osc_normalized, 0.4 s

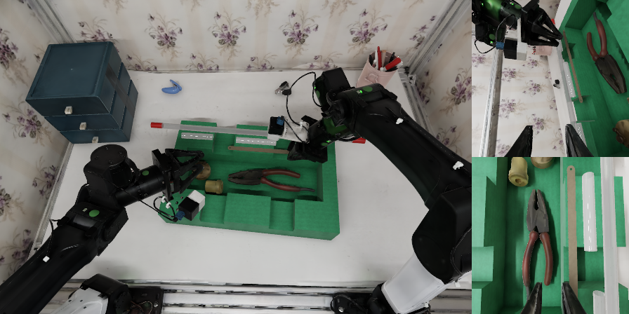R 342 -111 135, 5 49 -87, 100 -9 0, 19. L 280 107 208, 54 -79 -28, -28 15 -95, 30. Camera 5 -5 748, 47 5 -88, 2 -100 -4

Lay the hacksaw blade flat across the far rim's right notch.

[-0.264, -0.121, 0.079, -0.001, 0.004, -0.001, 0.59, 0.000, 0.000, 0.000, 0.000, 0.000, 0.000, 0.32]
